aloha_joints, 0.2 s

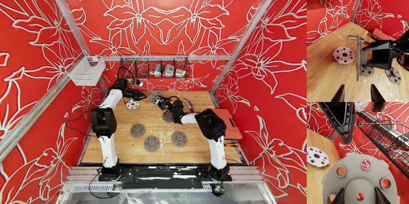R joints 30 126 69 60 -19 -45, 485 31 185, 66 75 6, 48 -48 73, 43. L joints -3 122 109 -45 62 34, 485 138 221, 22 -89 -40, -87 -36 34, 35. Camera -60 64 791, 64 1 -76, 0 -100 -1
[-0.044, 2.137, 1.894, -0.789, 1.077, 0.594, 0.37, 0.516, 2.203, 1.199, 1.050, -0.338, -0.789, 0.46]

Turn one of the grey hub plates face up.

[-0.065, 2.139, 1.887, -0.754, 1.055, 0.572, 0.37, 0.518, 2.208, 1.200, 1.051, -0.338, -0.788, 0.00]
